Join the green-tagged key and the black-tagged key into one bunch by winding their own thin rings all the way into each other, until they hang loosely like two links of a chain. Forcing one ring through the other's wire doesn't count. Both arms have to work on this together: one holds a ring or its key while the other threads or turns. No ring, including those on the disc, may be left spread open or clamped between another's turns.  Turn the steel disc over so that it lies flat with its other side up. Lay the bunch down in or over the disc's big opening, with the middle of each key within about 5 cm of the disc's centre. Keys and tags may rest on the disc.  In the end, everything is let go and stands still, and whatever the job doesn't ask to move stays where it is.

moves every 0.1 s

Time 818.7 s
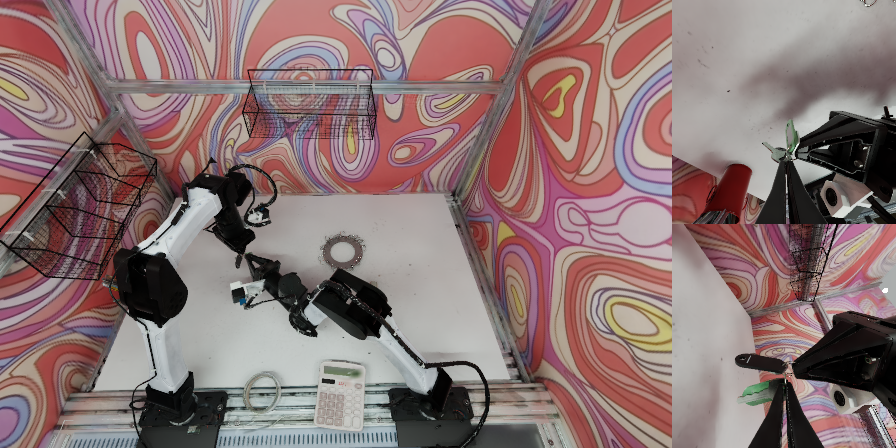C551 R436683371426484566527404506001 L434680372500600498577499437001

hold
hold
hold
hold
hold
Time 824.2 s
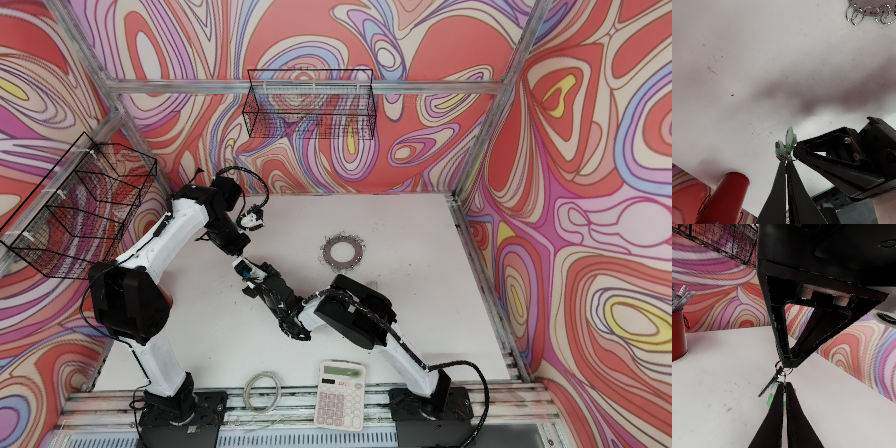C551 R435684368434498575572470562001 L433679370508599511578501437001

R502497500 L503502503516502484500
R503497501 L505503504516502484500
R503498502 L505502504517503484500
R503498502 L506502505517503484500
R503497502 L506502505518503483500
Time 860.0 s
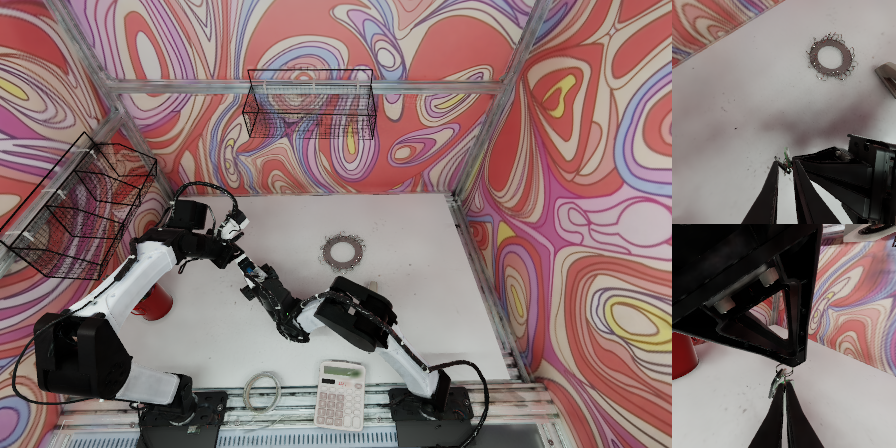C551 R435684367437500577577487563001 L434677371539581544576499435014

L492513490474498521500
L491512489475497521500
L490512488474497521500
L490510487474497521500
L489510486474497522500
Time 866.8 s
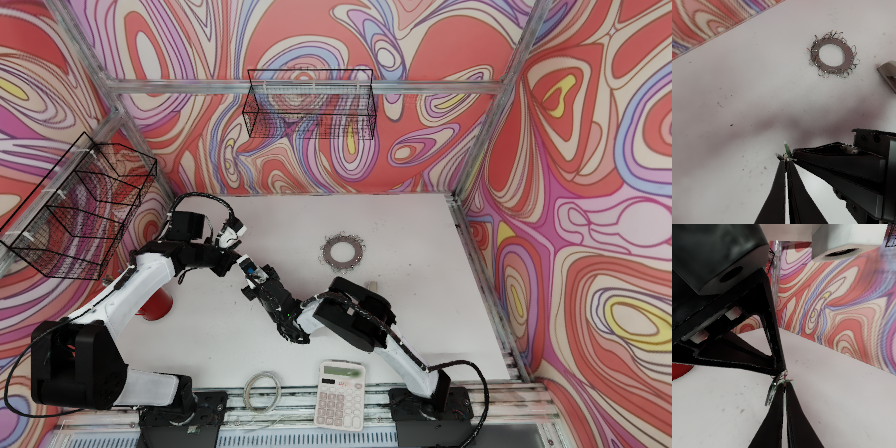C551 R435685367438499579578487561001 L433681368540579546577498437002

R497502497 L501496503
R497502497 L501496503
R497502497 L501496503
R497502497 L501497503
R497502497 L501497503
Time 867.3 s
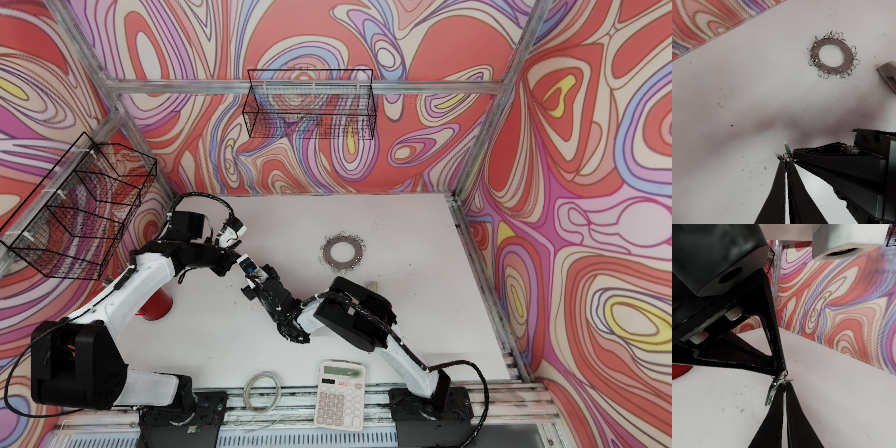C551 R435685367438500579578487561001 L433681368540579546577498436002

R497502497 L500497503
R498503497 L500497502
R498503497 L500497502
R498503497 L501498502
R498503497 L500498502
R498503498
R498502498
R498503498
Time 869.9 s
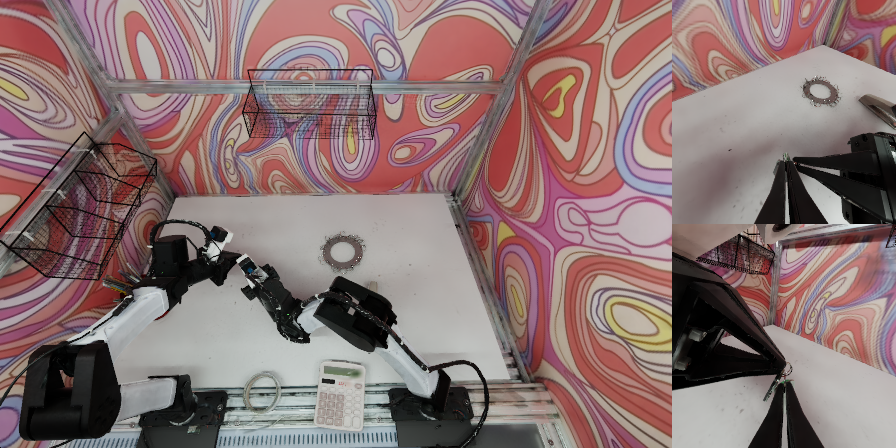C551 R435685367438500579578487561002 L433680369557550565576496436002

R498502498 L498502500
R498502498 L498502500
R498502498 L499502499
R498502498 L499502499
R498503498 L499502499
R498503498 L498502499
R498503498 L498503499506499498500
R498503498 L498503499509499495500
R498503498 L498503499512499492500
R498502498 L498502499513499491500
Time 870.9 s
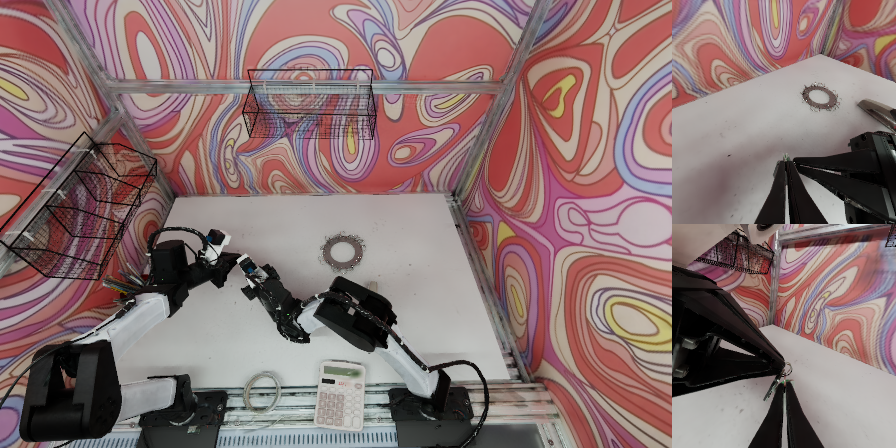C551 R436685367438500579578487561002 L433680369560542568576497435002

R498501498 L498501499514499490500
R498501498 L498501499513499489500
L498502500513498489500
L498501500513498490500
L497501500510497493500
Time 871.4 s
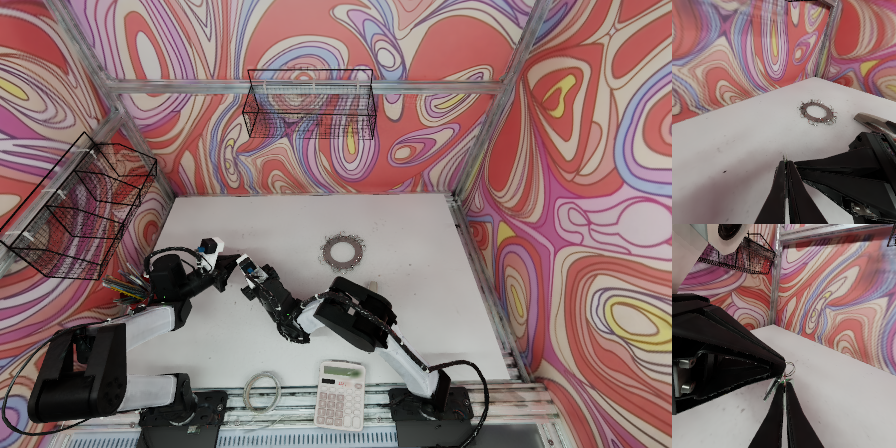C551 R435685367438500578578487561002 L433680369565522573575497434002

L497500499506497496500
R498501499 L497501499503497498500
R498502499 L496502499501497499500
R498504499 L496504499500497500500
R498505499499499497499 L496506499499496500500
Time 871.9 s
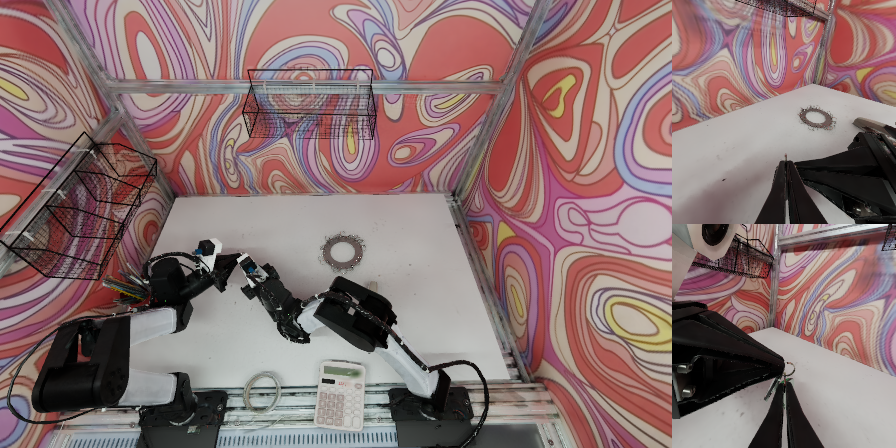C551 R436683367438498579578488561001 L434679369566517573574498433002

R498506499499499497499 L496507499499496500500
R498506499499499497499 L496507499499496500500
R498505499498499497499 L496506499499496500500
R499505500498499497499 L496506499498496501500
R499505501498499496499 L496506499498496501500
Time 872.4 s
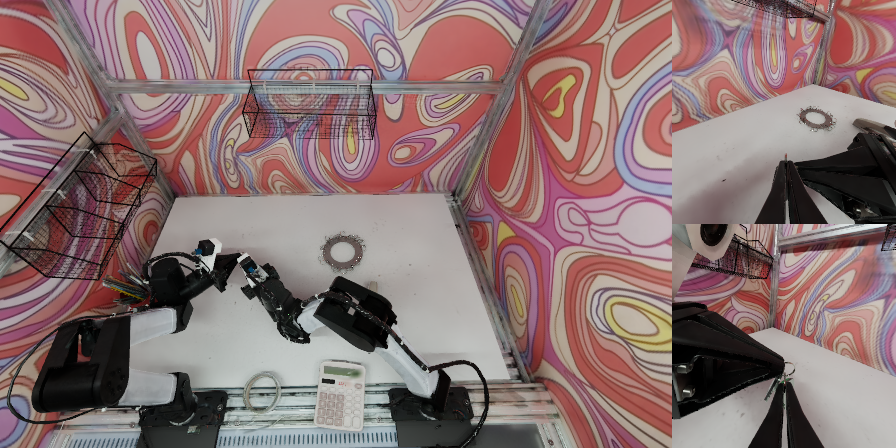C551 R436683367438498579578489561001 L434679369566516573574498433002

R499504501499499496499 L495505499498496501500
R499504501499499496499 L495505499498496501516
R499504501499499496499 L495505499498496501516
R501504503499500496499 L496506499498496500511
R510502514499505497499 L496509498497496500500
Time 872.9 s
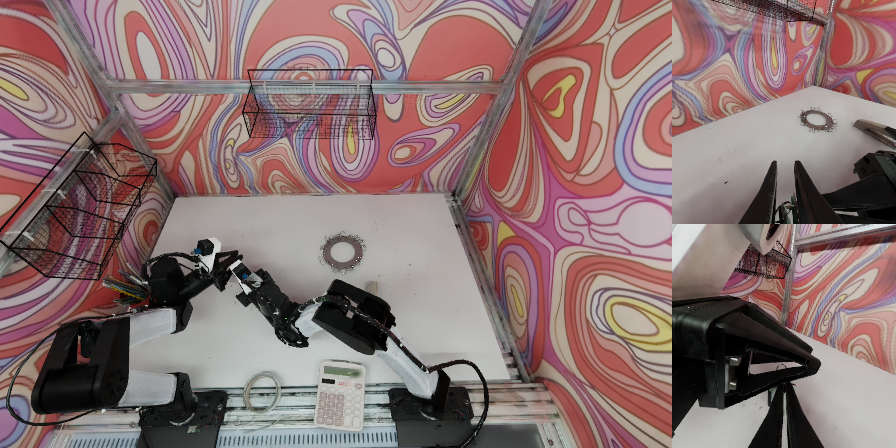C551 R431684362431500572572488568001 L433677369566515574575500434017

R516501521499508498499 L496510498496496500500
R515498520500509499499 L497510497496497500500
R513496516500507500499 L498510496496498500500
R508496509501505500499 L499510496496499500500
R503497503 L496506492496500500500
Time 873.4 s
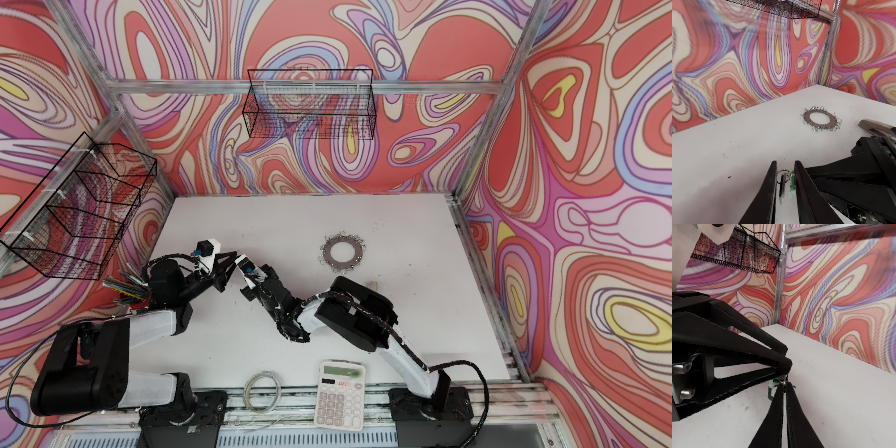C551 R434685366435501576576487564001 L432679369563516576577499436017

L492502488
L490498486
L491499486
L495502486498503500500
L499504489498504500500
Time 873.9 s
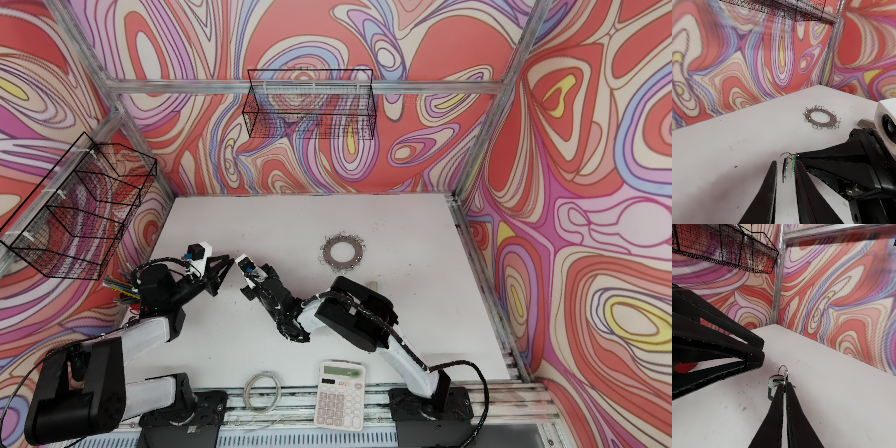C551 R435684367436501577576486563001 L428677365561517577579498438017

L499504490498504500500
L498502491499504500500
L497502490499503500500
L498501489500503500500
L499501490499503500500
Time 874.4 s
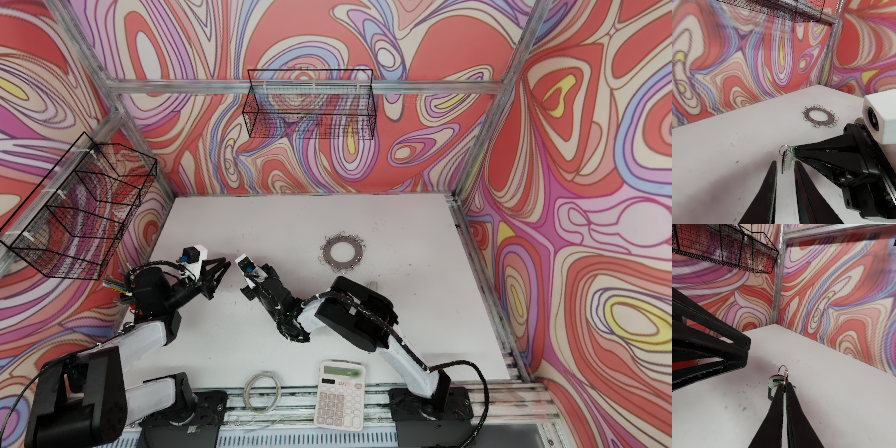C551 R435684367436501577576486563001 L426676363561517577578498438017

L500502493499503500500
L501502495499503501500
L502504497499503501500
L502503497499503501500
L502502497500503500500
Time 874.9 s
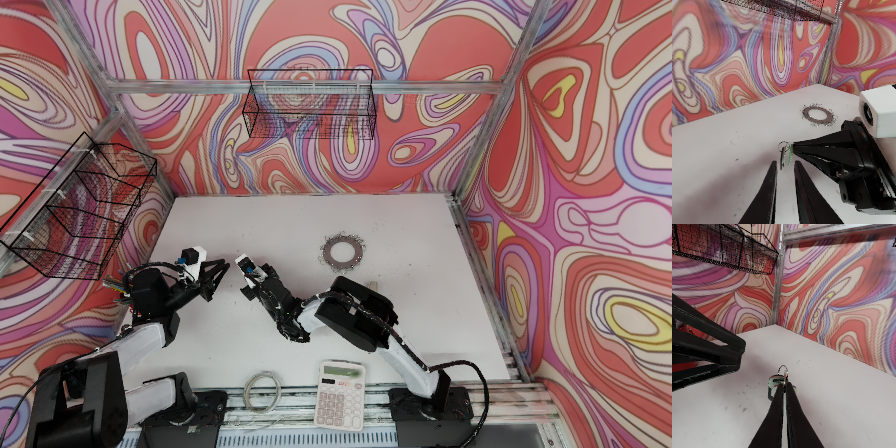C551 R435684367436501577576486563001 L426677362562517577578498438017

L502501498500503500500
L502501498
hold
hold
hold
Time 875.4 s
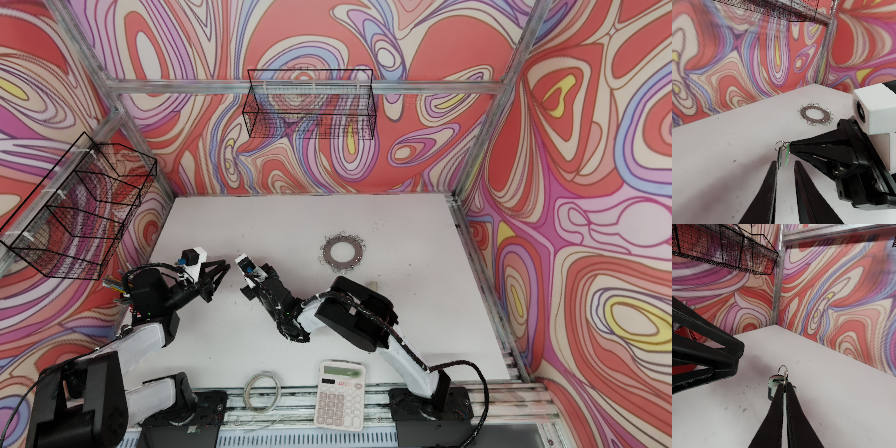C551 R435684367436501577576487563001 L427677361564517575577498436017

hold
hold
hold
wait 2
R513499503493502497499
R527497507487504494499
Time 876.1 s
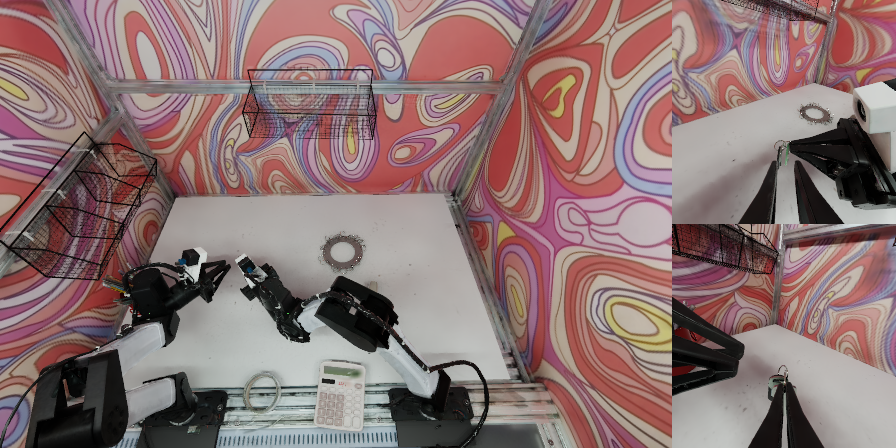C551 R435684367437503577576487563001 L427677361564517575576498436017

R540496508481505491499
R549495511478506490499
R537502507482504491499
R537517504480504489499
R539529501477503486499
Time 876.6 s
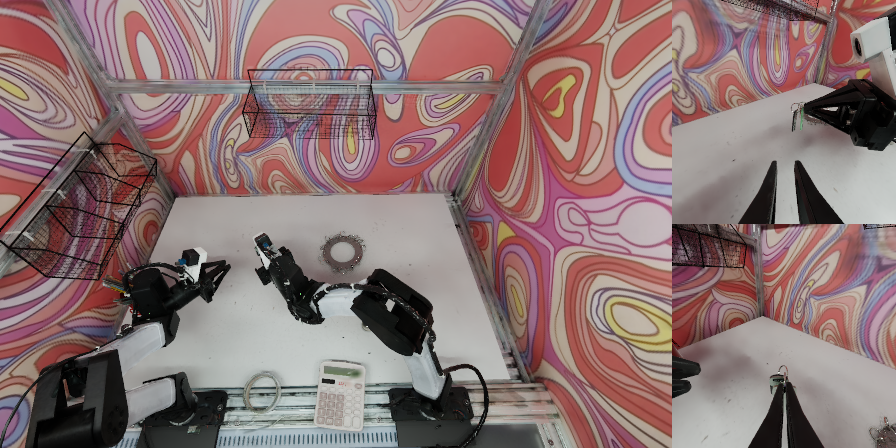C551 R449676372443519580581493559001 L427677361564517575576498436017

R535530498480502486499
R541521500480503487499
R545516501479504488499
R538518498481503489499
R541516499480503489499
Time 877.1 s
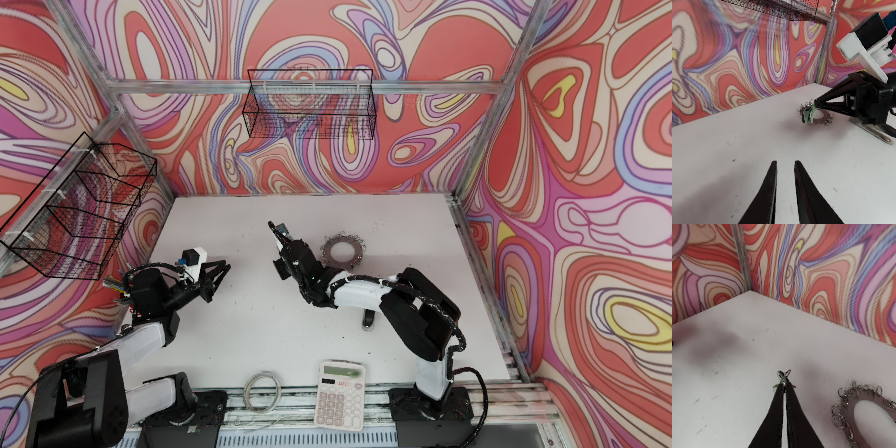C551 R463679375451540577583495555001 L427677361564517575576498436017

R542516498478503489499
R535512497481502491499
R539507500481504491499
R541507498480503491499
R536508496482502491499
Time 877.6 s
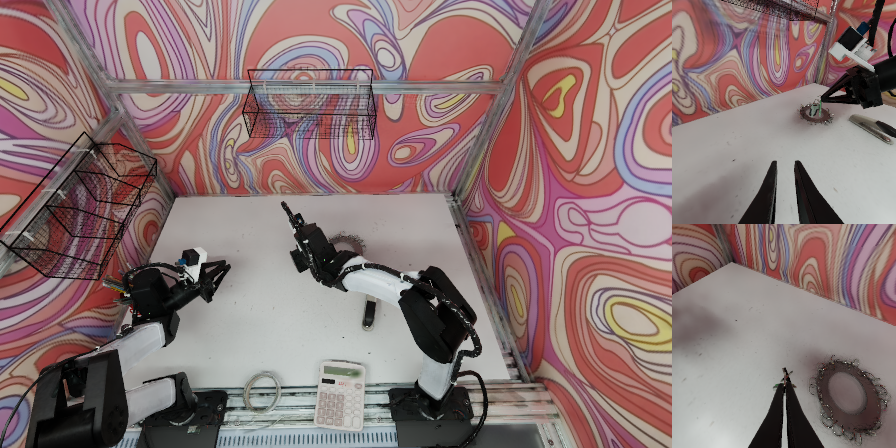C551 R477681379459559570585498552001 L427677361564517575576498436017

R542510496481503491499
R543512495480503490499
R538511493481503491499
R542511495481503491499
R544514493479503490499
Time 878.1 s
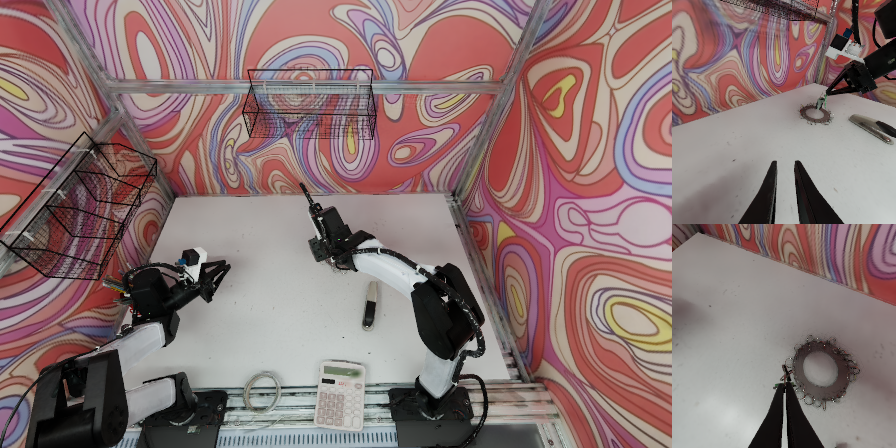C551 R491681382469573561589500546001 L427677361564517575576498436017

R538514491480502491499
R536517491481501491499
R531522488481500491499
R530527488481499490499
R525526488483499491499
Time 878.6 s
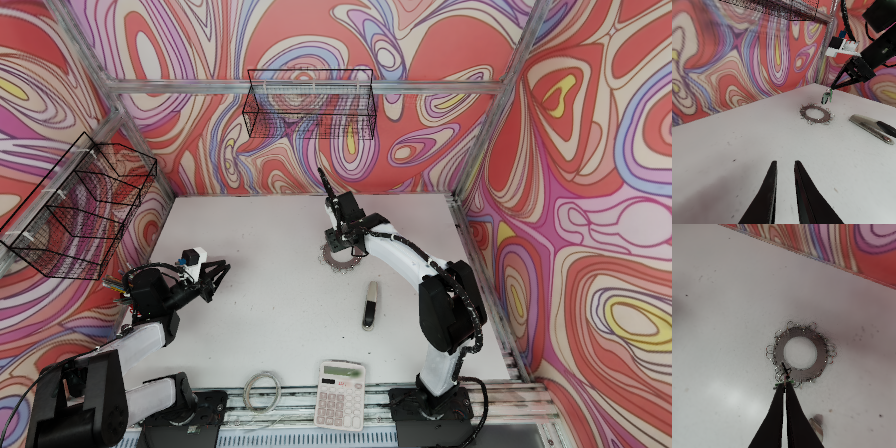C551 R503681385476582552591500542001 L427677361564517575577498436017

R522524488485499492499
R518522487487499494499
R515520488488499495499
R515519489489499495499
R514519490489499495499
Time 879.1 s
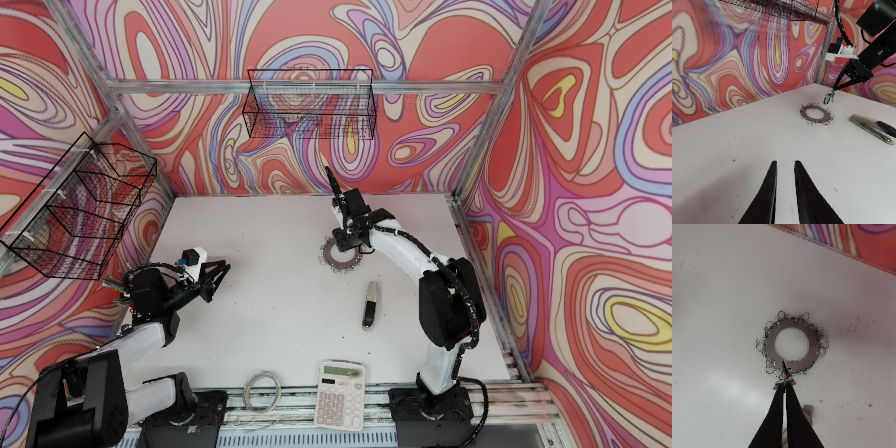C551 R508683385479586547591499542001 L427677361564517575577498436017

R513518490489499495499
R513518490489500496499
R511517489490500496499
R508517488491499496499
R506516488491499497499
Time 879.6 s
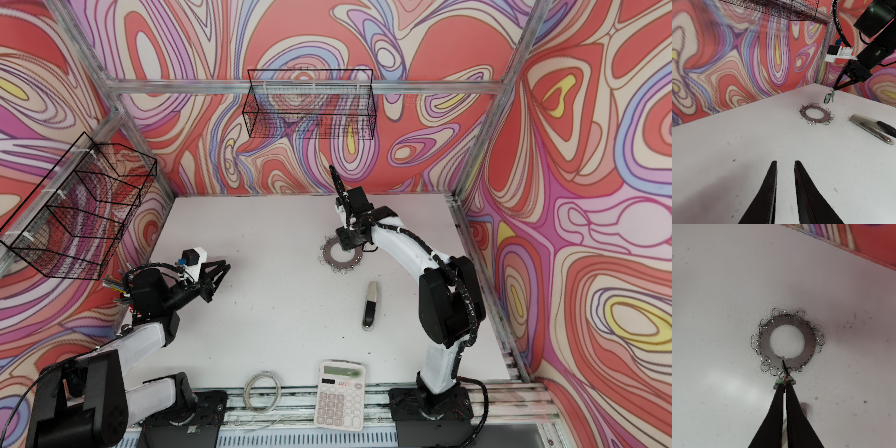C551 R511683386480587546591499541001 L427677361564517575577498436017

R505516488491499497499
R505516488491499497499
R505516488492499497499
R505514489493499497499
R504509492495500498499
